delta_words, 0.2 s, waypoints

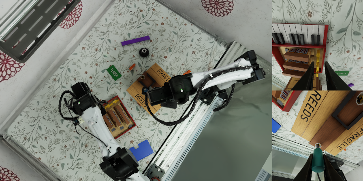R 138 817 120, 0 100 0, 19 0 98, 24. L -185 899 76, 0 100 0, -58 0 81, 27. Camera 985, 0 98 19, 100 0 0

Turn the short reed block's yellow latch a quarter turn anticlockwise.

R right 1 down 6 tipaway 0 close 11 L right 0 tipaway 0 open 1
